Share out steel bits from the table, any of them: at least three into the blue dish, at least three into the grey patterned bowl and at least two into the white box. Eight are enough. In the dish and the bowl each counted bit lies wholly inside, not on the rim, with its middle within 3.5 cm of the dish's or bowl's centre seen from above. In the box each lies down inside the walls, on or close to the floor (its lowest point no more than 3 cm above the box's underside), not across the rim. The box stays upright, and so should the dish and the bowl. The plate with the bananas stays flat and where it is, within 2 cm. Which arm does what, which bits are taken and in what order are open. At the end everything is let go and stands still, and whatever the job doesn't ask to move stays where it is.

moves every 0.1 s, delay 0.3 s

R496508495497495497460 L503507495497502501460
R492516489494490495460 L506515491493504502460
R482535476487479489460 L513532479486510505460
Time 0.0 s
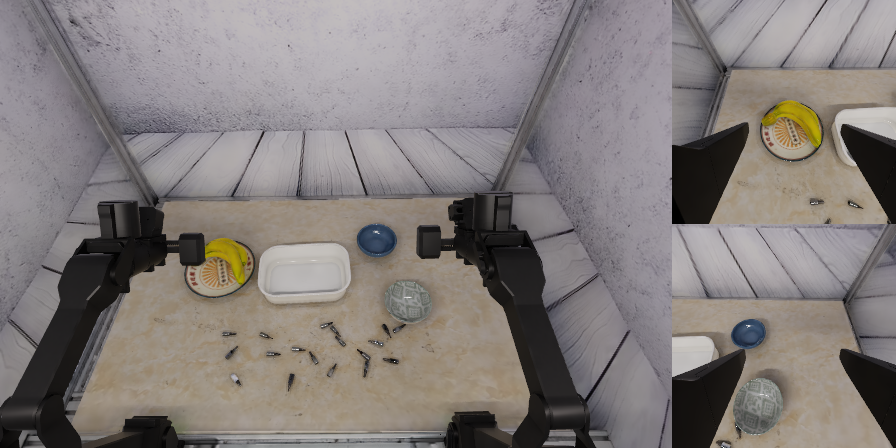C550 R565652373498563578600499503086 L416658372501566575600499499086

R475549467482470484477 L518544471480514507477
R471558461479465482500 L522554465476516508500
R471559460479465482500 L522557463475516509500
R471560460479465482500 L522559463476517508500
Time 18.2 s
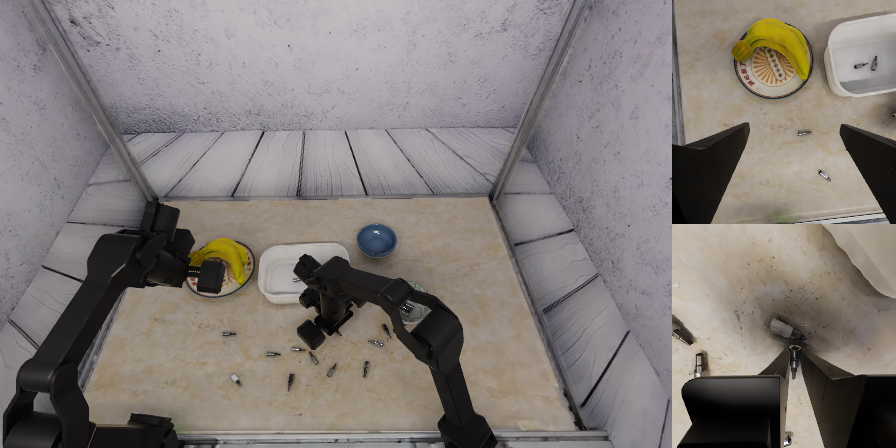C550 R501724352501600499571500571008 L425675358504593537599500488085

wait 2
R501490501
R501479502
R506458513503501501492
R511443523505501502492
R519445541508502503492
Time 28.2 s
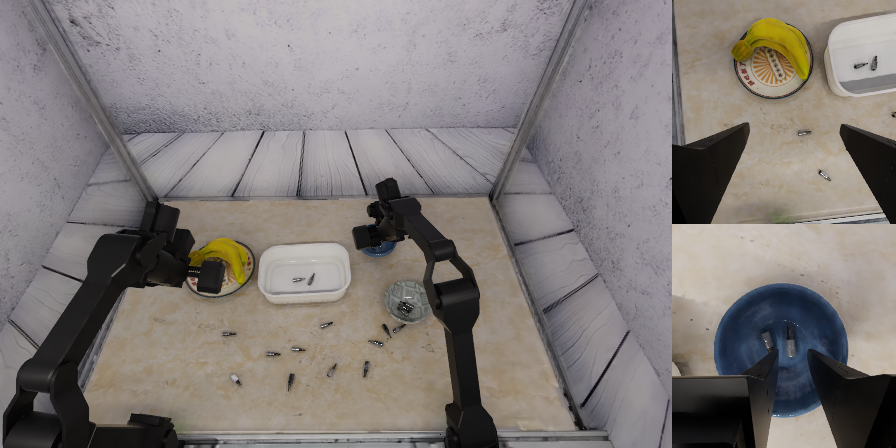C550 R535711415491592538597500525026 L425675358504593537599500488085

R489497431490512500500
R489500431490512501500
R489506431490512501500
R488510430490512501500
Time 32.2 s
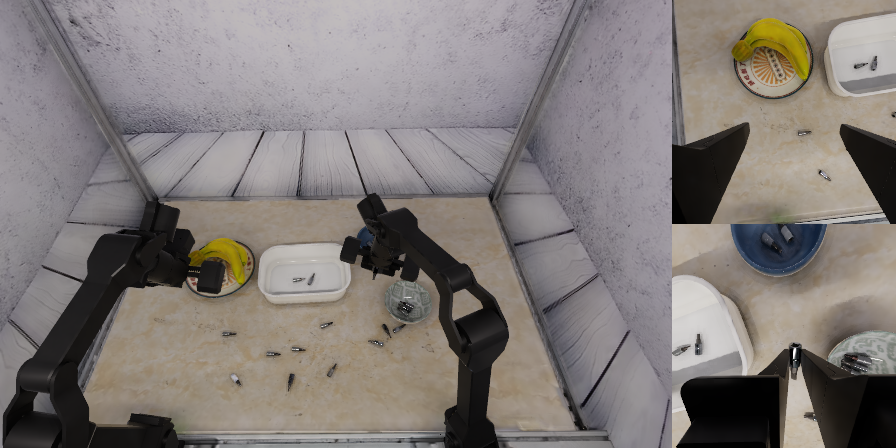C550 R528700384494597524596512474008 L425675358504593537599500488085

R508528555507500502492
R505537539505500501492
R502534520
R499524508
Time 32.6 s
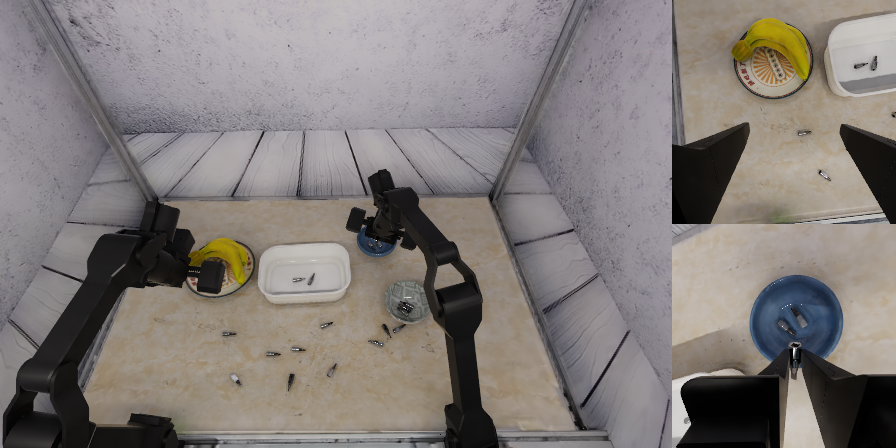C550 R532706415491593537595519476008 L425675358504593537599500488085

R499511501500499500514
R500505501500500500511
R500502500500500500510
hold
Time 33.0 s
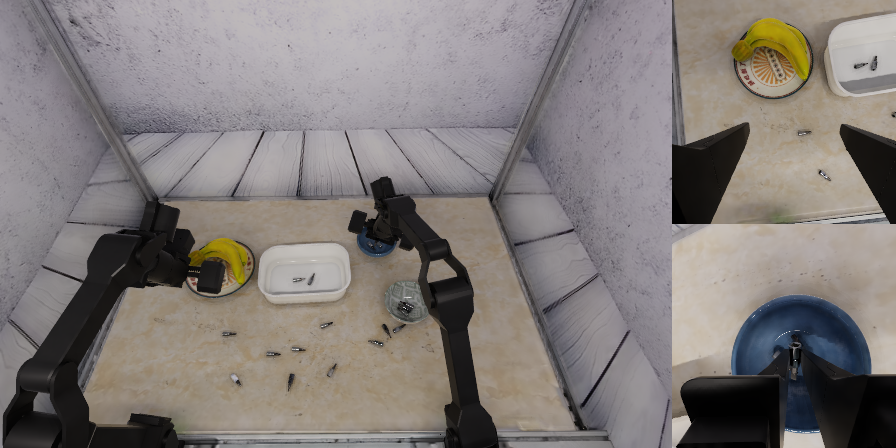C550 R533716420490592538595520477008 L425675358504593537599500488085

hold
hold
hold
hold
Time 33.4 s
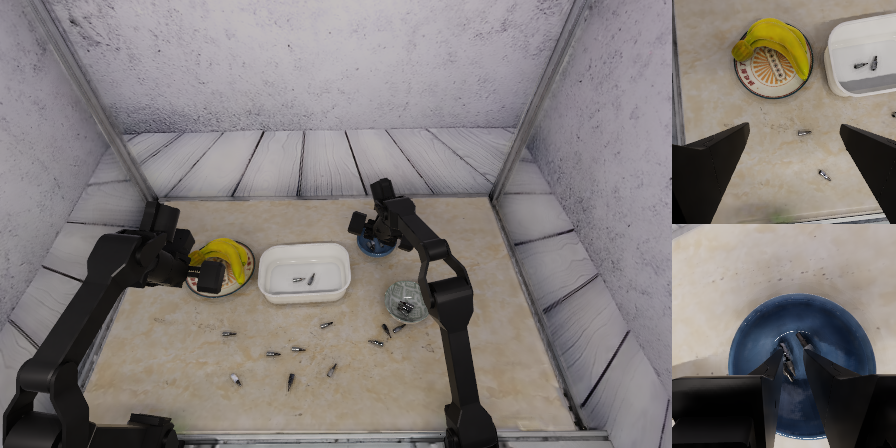C550 R533716420490592539595520477018 L425675358504593537599500488085

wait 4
R500490498500500500507
R501481496500500500507
R504463483500500500540
R508451469500500500540
R509451462500500500540
R510458462500500500523
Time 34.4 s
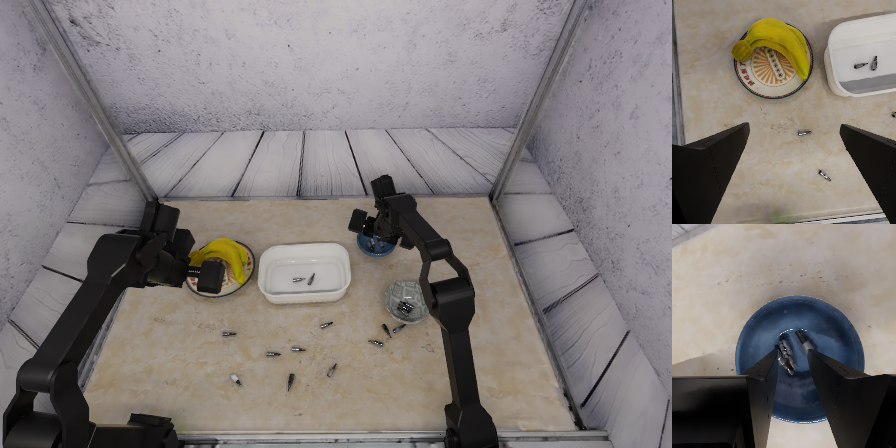C550 R533709417490592538595520477040 L425675358504593537599500488085

R507471474499500500509
R504480486
R501490495
R500497499
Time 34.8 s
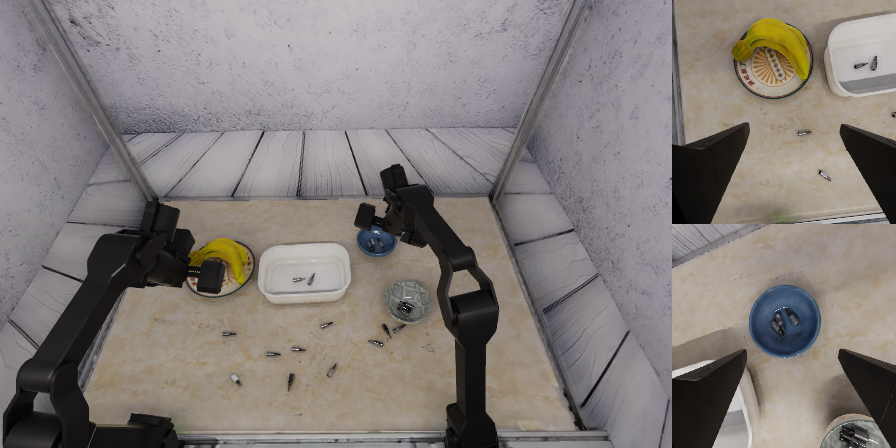C550 R537691404490592539595520477084 L425675358504593537599500488085

hold
hold
hold
hold
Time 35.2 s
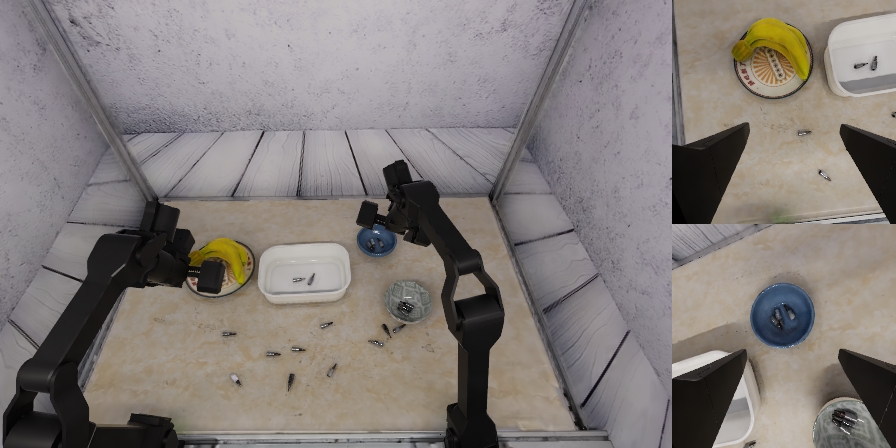C550 R537689403490592538595519477084 L425675358504593537599500488085

hold
hold
hold
hold
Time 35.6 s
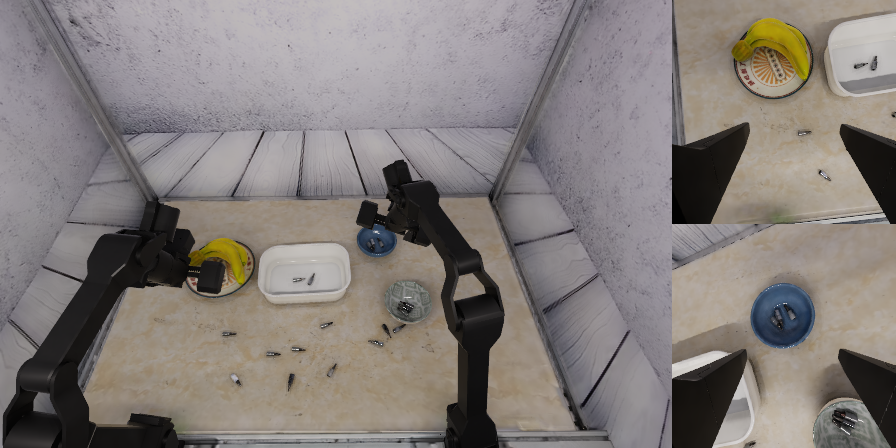C550 R537689403490592538595519477084 L425675358504593537599500488085

hold
hold
hold
hold
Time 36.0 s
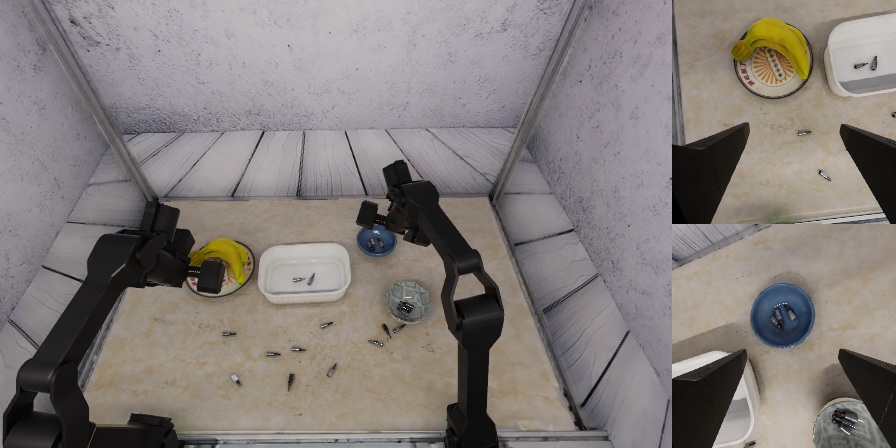C550 R537689403490592538595519477084 L425675358504593537599500488085

hold
hold
hold
hold
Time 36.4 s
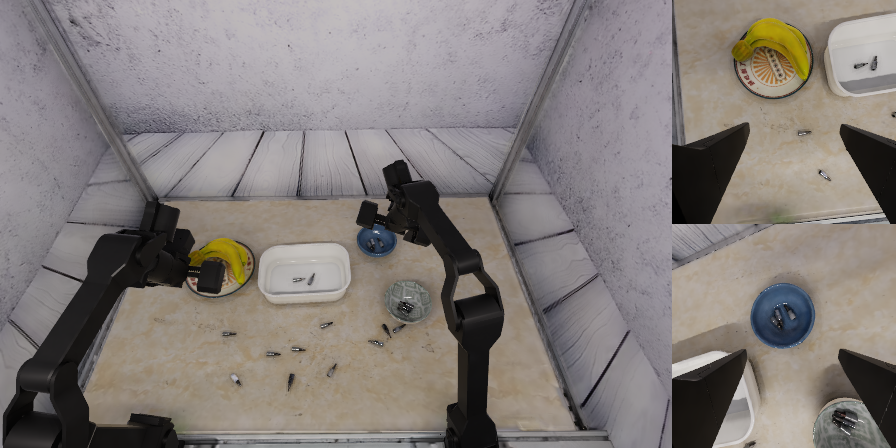C550 R537689403490592538595519477084 L425675358504593537599500488085

done
